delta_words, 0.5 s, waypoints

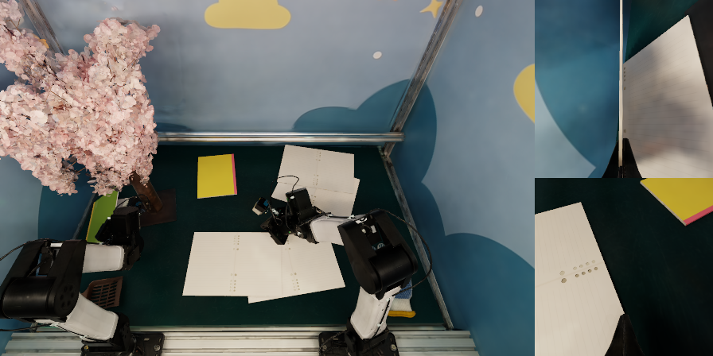R -4 830 471, -69 65 31, 41 1 91, 0. L -495 804 456, -71 42 56, 56 82 11, 2. Camera 885, 0 78 63, 100 -1 0

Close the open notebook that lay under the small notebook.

L right 2 down 3 away 1 tipright 1 close 2
